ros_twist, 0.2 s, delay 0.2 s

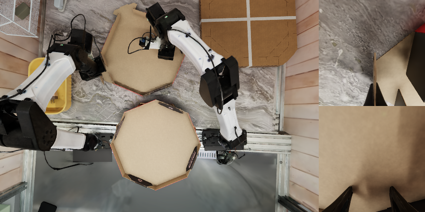R 402 -51 15, 0 -1 -100, 99 -16 0, 60. L 309 258 21, -1 -1 -100, 36 -93 1, 1. Camera 139 -13 739, 2 0 -100, -3 -100 0

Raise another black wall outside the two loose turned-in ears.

right_twist: {linear: {x: 0.000, y: -0.003, z: 0.000}, angular: {x: 0.00, y: 0.00, z: 0.00}}
right_gripper: {position: 0.060}
left_twist: {linear: {x: 0.001, y: -0.006, z: 0.033}, angular: {x: 0.29, y: 0.11, z: 0.02}}
left_gripper: {position: 0.000}
